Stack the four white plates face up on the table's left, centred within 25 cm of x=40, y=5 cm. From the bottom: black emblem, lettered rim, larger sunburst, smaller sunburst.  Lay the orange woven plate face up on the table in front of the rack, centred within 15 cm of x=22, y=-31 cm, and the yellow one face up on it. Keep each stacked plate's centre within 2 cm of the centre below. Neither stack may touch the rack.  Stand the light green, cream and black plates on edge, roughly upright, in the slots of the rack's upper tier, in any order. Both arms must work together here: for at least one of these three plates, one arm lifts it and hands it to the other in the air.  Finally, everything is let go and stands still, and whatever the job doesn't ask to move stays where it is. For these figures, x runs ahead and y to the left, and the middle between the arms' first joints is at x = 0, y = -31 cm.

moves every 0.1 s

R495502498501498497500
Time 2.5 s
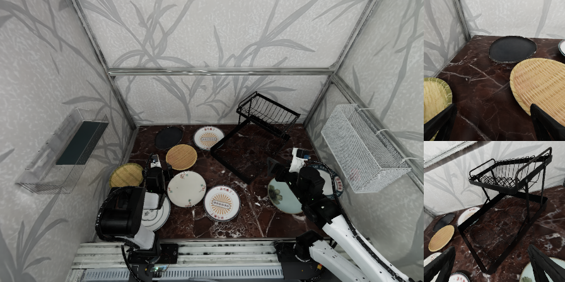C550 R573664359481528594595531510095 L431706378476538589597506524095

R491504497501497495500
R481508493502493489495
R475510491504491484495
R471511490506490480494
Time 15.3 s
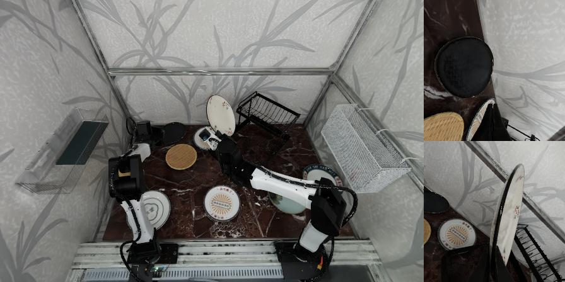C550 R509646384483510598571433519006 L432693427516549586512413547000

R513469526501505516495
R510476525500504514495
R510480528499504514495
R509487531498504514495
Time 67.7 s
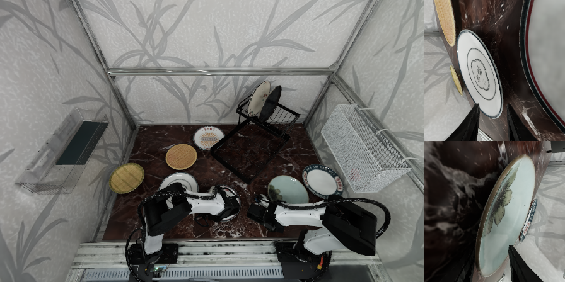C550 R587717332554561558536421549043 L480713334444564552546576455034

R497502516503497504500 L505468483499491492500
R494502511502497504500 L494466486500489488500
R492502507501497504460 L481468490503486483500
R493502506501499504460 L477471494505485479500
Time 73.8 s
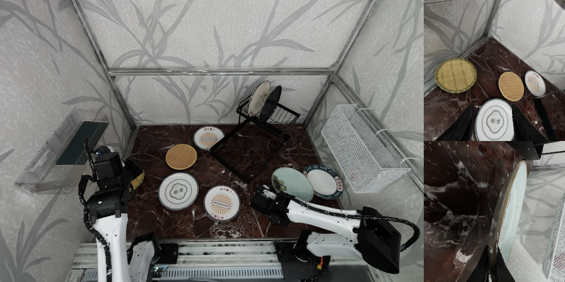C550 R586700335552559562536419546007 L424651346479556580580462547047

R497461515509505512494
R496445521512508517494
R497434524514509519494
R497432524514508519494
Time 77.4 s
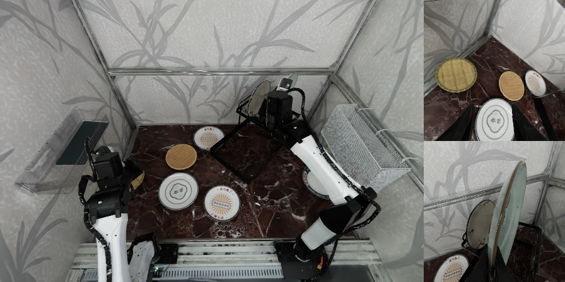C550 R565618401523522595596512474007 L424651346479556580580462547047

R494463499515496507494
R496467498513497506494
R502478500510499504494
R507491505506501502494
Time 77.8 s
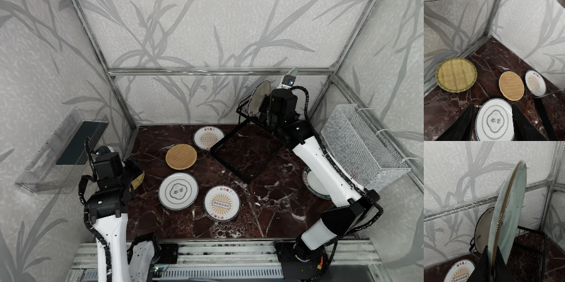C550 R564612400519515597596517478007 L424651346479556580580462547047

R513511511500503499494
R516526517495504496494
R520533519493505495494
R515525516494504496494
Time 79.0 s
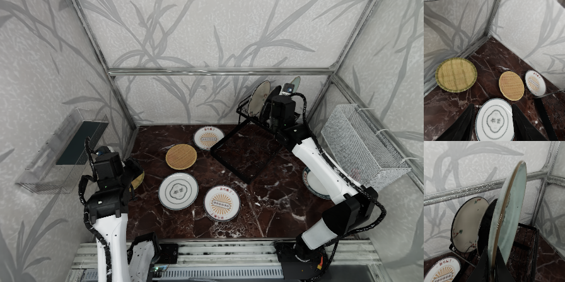C550 R572626405525522594596509473007 L424651346479556580580462547047

R505515512
R504511511
R504508510
R504506510
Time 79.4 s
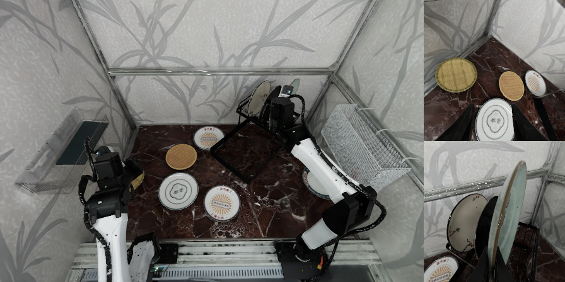C550 R572628405525523594596508473007 L424651346479556580580462547047

R503505509
R503505509
R503506509
R503507508
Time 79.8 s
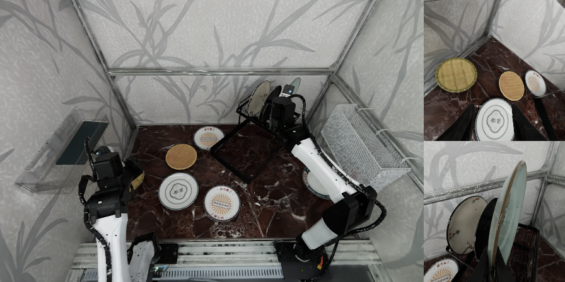C550 R573627406525521594596509472007 L424651346479556580580462547047

R501508507
R499509505
R499506503
hold
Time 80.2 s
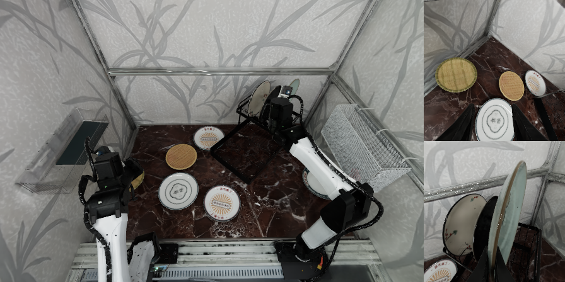C550 R573630408526522594596508472007 L424651346479556580580462547047

hold
R500497499
R500498499
R501498499
R501498499
R500498499
R500498499
R500498499
R501498499
R501498499
R500498499
R501498499
R501498499
R500498499
R500498499
R500502499
R500506500
R500517499
R499528499500501501494
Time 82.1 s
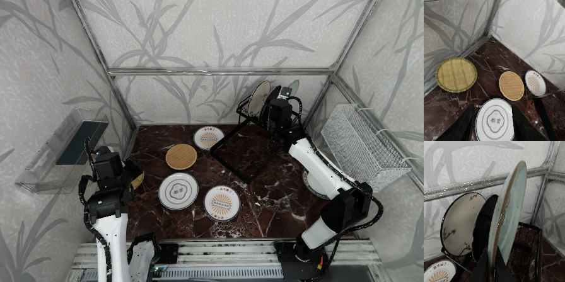C550 R573634408527522594595508471007 L424651346479556580580462547047

R499533498
R500525497
R501513497504501503494
R501505497506501503494
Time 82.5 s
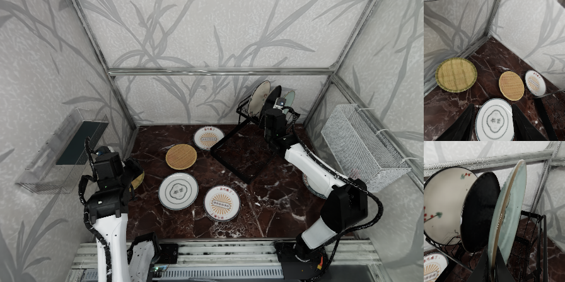C550 R573645408528526592595504470007 L424651346479556580580462547047

R500501497505500503494
R500504497504499503494
R499506497502499502494
R499508497
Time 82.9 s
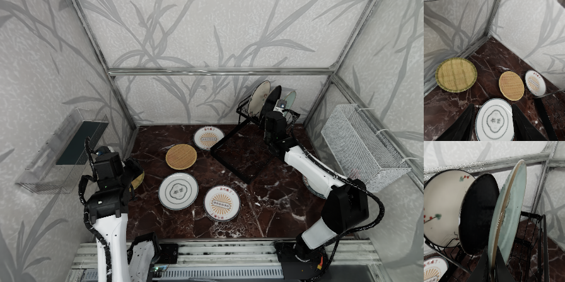C550 R574646408529522593595507469007 L424651346479556580580462547047

R498511497
R498513497
R498513497
R498513497498499501494
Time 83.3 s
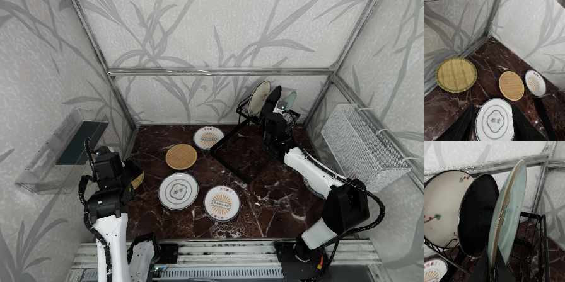C550 R574646408529520594595508469007 L424651346479556580580462547047

R498512497497499501494
R497512498497499501494
R497512498497499501494
R497512497497499501494
R498512498497499501494
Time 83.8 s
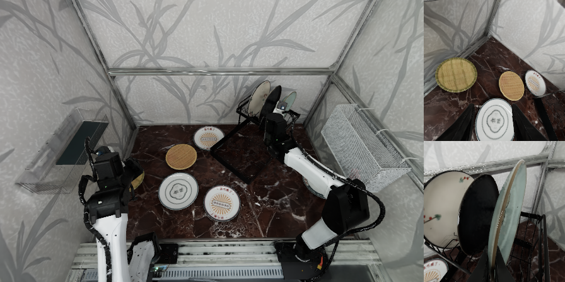C550 R574646408529519594595508469007 L424651346479556580580462547047

R498512498496499501494
R497511498496499501494
R497511498496499500494
R498511498496499500494
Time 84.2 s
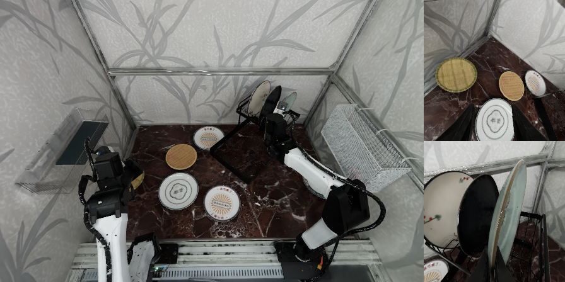C550 R574647408529519594595509469007 L424651346479556580580462547047

R498511499496499500494
R498510499496499499494
R498510499496499499494
R498510499496499499494
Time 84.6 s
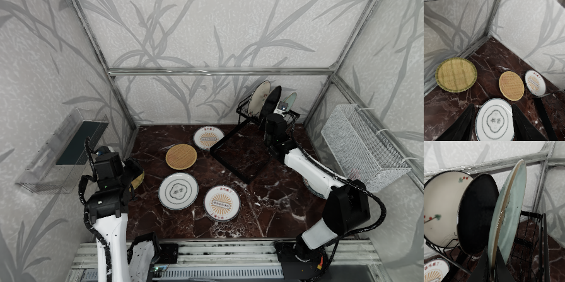C550 R574647407528520594595510469007 L424651346479556580580462547047

R498509500496499499494
R499506500
R499504501
R499504501
R499503501
R499503501
R499503501
R499503501
R499503501
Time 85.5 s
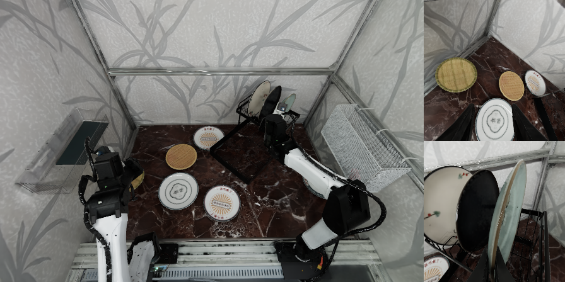C550 R574648407528521594595510469007 L424651346479556580580462547047

R500503501
R500503501
R500503501
R500503501
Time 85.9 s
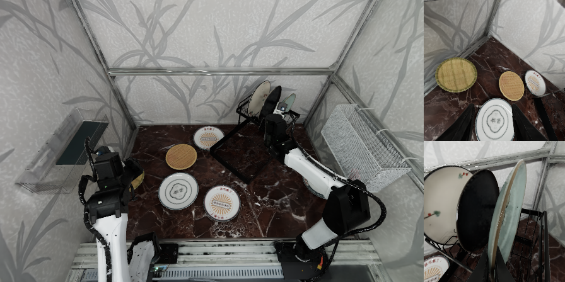C550 R574648407528522594595509470007 L424651346479556580580462547047

R500503501499499499524
R500503501499500499524
R500501501500500499518
R502493502504501501500
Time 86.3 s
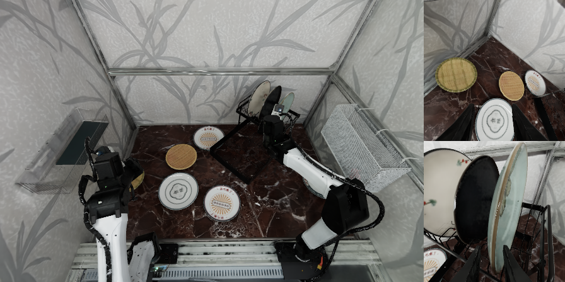C550 R573652407527527592595505470029 L424651346479556580580462547047

R503487502506501502500
R503487502506501502500
R502487496506501502500
R499487490505501501500
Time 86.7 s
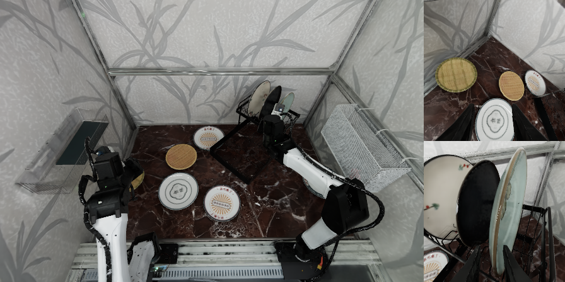C550 R573651407527524593595507470029 L424651346479556580580462547047

R497488476
R495484463502501500500
R501481457501501498500
R509484457499502496500
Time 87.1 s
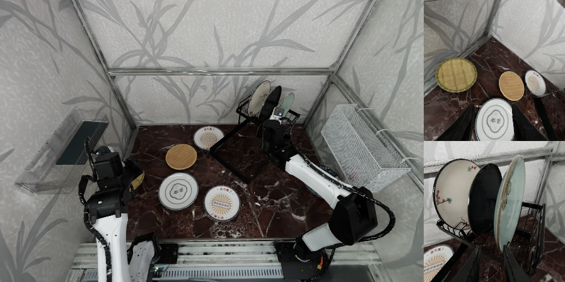C550 R569649400525523594596507473029 L424651346479556580580462547047

R522499462494502491500
R528512466489501487500
R531523469485499482500
R532527470482498480500
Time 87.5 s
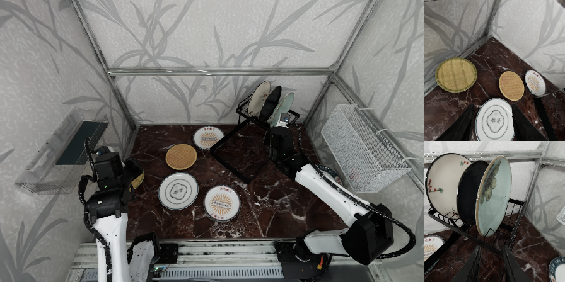C550 R577649388527527592596496473029 L424651346479556580580462547047

R533530470481497479506
R531532470480496479506
R521524478484496484500
R520524478484496484500
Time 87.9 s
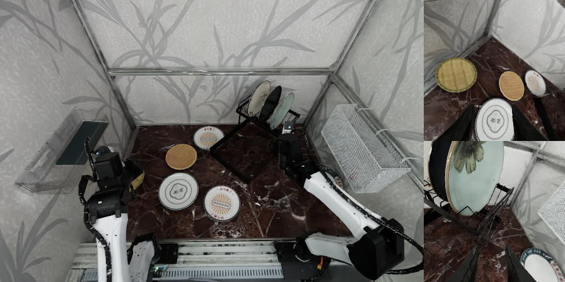C550 R585656381531536588594475477035 L424651346479556580580462547047

R522526476483496484500
R520523479486497487500
R523524477485497485500
R523525476484496484500
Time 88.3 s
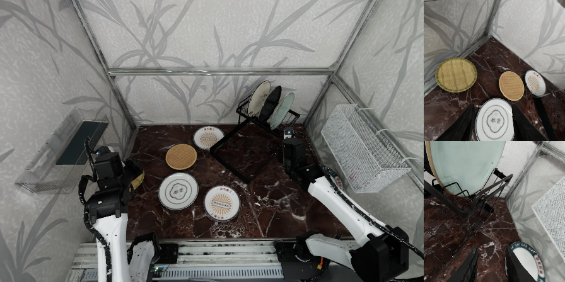C550 R591662376534542584590461484035 L424651346479556580580462547047

R520522479486497487500
R521523477485497486505
R523525475484496484505
R520523478486497486500
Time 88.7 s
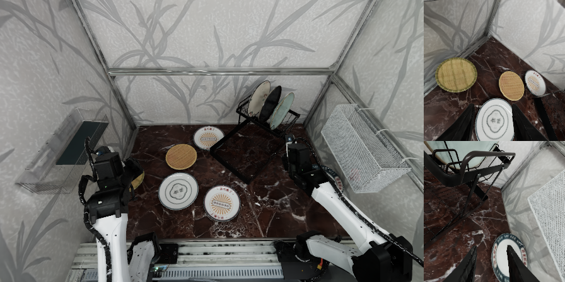C550 R597667371537547580586449490039 L424651346479556580580462547047

R522524476484497485500
R523524475483496484500
R520522478486497487500
R522524476484497486500
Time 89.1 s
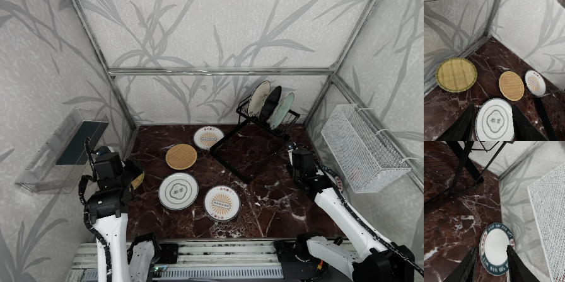C550 R604674365543552574577436501039 L424651346479556580580462547047

R523525475483496484500
R520522478486497487500
R521523476484496486505
R523524475483496484505
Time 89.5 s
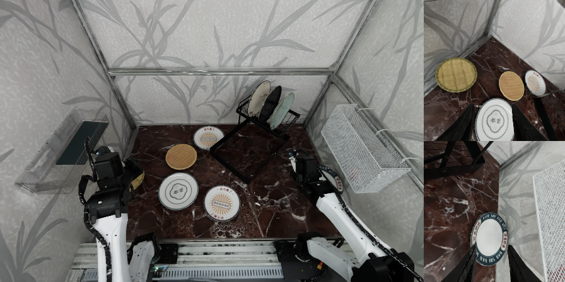C550 R609679360547555569569429509041 L424651346479556580580462547047

R520520478486497487500
R521523476484497486500
R524523475483496484500
R520519478486497487500
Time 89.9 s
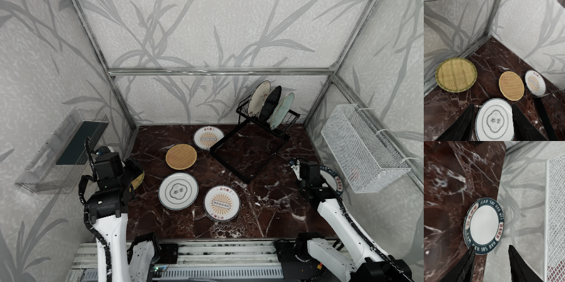C550 R616686354553558562559422522044 L424651346479556580580462547047

R522521479486497486500
R522521481487497485500
R520520483488498487500
R515521489491498491500
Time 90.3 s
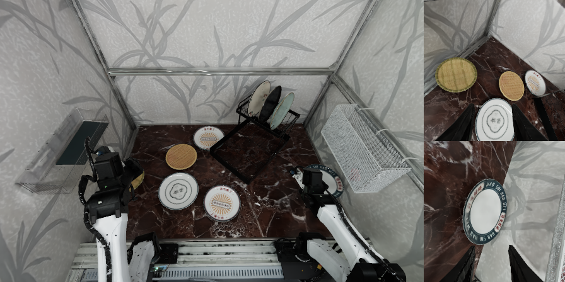C550 R622694348558560555549420534044 L424651346479556580580462547047

R512517497494498494500
R511520499495499496500
R508520500496499497500
R506517501497499498500
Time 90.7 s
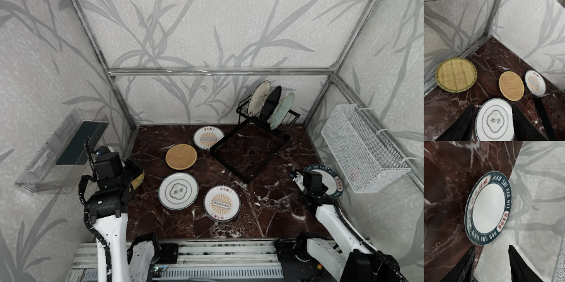C550 R625700347561560552545420540044 L424651346479556580580462547047

R505513500
R504510500
R504510499498499499500
R504511499
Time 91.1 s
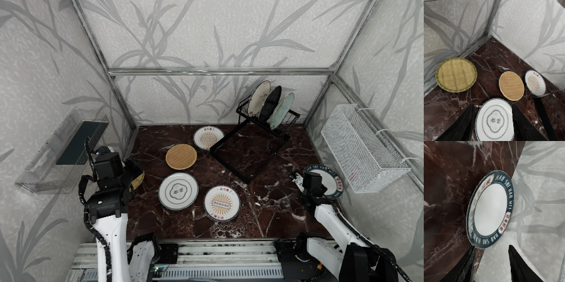C550 R626703348561560552544420540044 L424651346479556580580462547047

R504512498
R502510498
R502508498
R502505498
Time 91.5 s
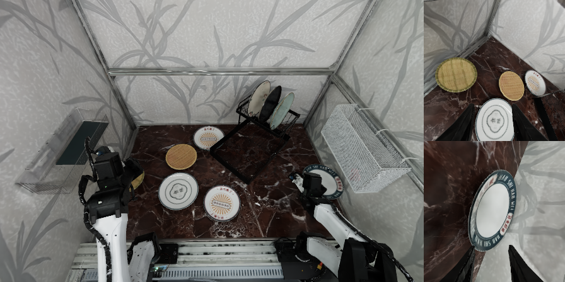C550 R627705348561560552544420541044 L424651346479556580580462547047

R502505497
R501505496
R501506496
R501506495497500500500
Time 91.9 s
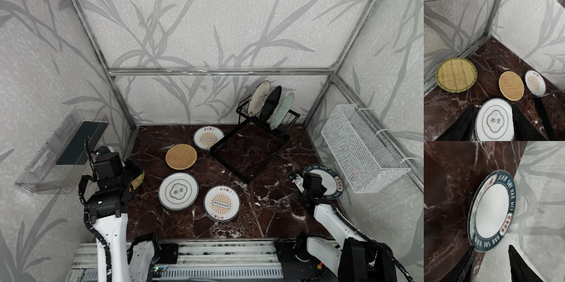C550 R627705348561559552543420541044 L424651346479556580580462547047

R501505496
R500503497
R500502498
R500502498
R500502498
R500502499
hold
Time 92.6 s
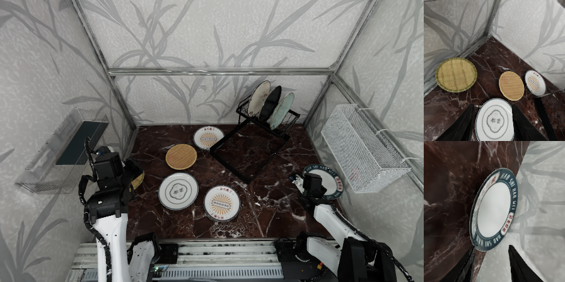C550 R627706347561560552543420542044 L424651346479556580580462547047

hold
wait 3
R500502501
R501506502
R503513504
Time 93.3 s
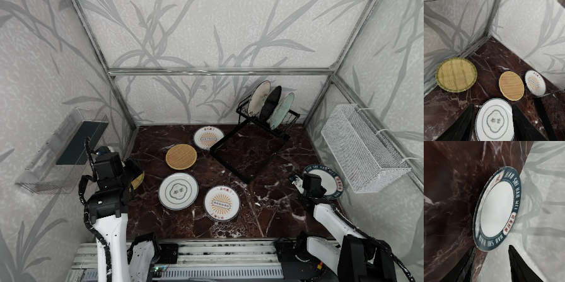C550 R627708347561562550544422544044 L424651346479556580580462547047

R504518507501501500500
R505518511503501500500
R506515515505501500500
R510507518507500500500
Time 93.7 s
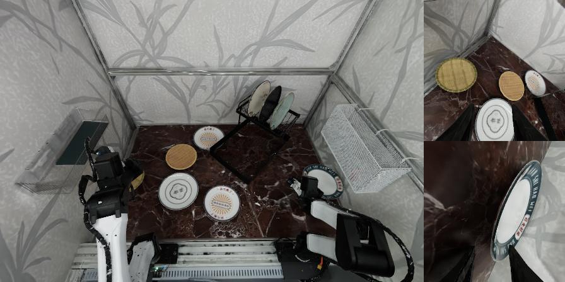C550 R629717347561565546545424547044 L424651346479556580580462547047

R512501521508500499500
R513498520507499499500
R512499520505498500500
R508499515502498500500
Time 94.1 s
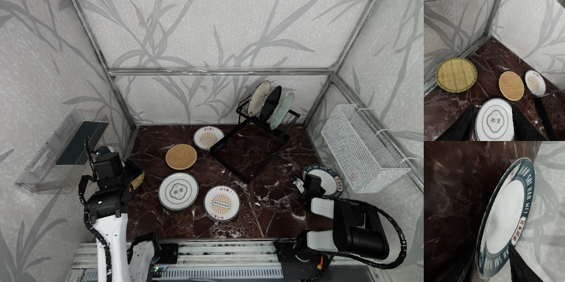C550 R633718351563561548545421542043 L424651346479556580580462547047

R503499510
R498499507500497501460
R498499505501498501460
R499498505501499500477
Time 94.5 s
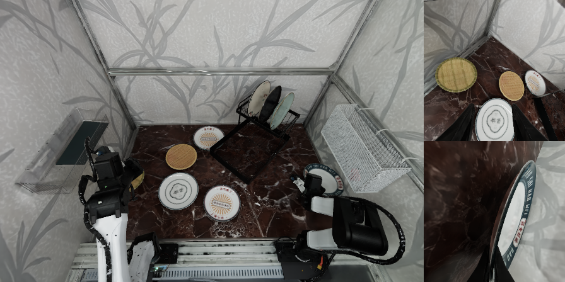C550 R634718352561562549545421543006 L424651346479556580580462547047

R500497505501499500494
R500498504501499500495
R500499503500500500495
R500496502
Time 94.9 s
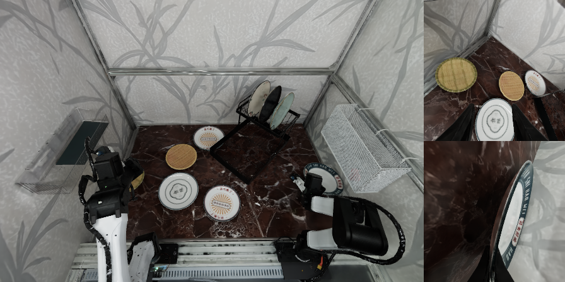C550 R634717353561561551545421542005 L424651346479556580580462547047

R500493501
R500485500
R500477499500500501495
R492468500500500501495
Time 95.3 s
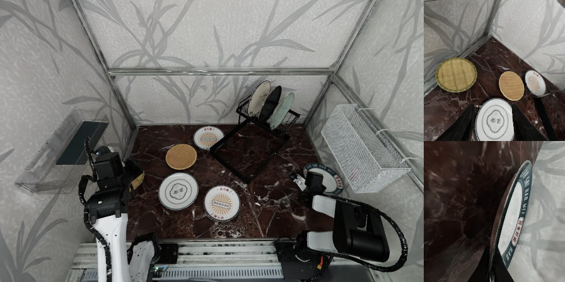C550 R633716353560563549545423545005 L424651346479556580580462547047

R487460504502501501495
R480454507503502500495
R476452506504503500495
R486464501503505499495
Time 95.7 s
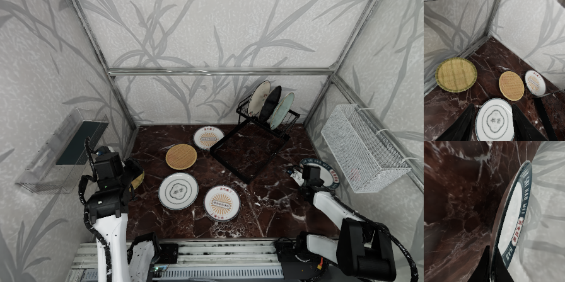C550 R624705356555567550546426549005 L424651346479556580580462547047

R498477496503507498495
R507486495504508497495
R508486498505507496495
R508483502507506496495
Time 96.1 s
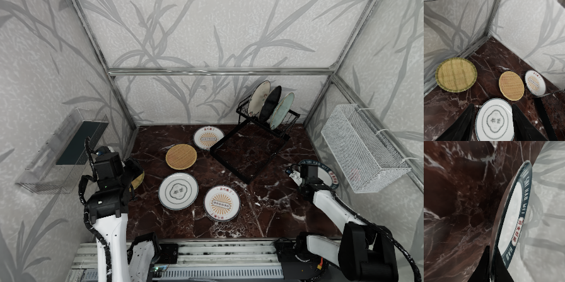C550 R623705354555569547547428551005 L424651346479556580580462547047

R507482504508505496495
R507483505508504496495
R505485505507503497495
R503490506505502498495
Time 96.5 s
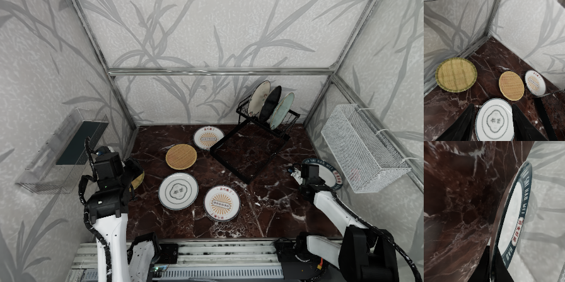C550 R625702353559566547547425546005 L424651346479556580580462547047

R501493506504501499495
R500495505
R499498504
R499500502
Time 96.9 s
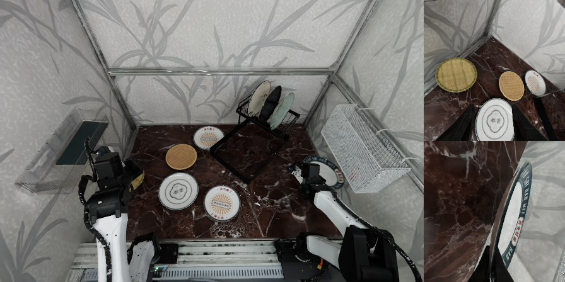C550 R626700354560564548547423543005 L424651346479556580580462547047

hold
hold
hold
R499502500
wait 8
R491500497499496501495
